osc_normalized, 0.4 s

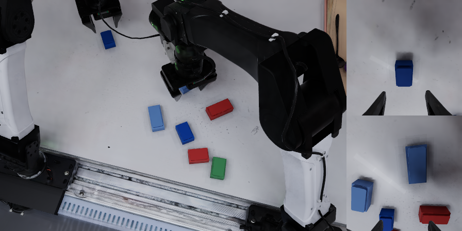R 252 -12 80, -5 -4 -100, 63 -77 0, 59. L 402 257 69, -1 0 -100, 55 -84 -1, 53. Camera -97 -71 720, 40 11 -91, 25 -97 -1

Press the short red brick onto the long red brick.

[-0.261, -0.121, 0.030, -0.002, -0.002, -0.178, -0.34, 0.000, 0.000, 0.000, 0.000, 0.000, 0.000, -0.16]
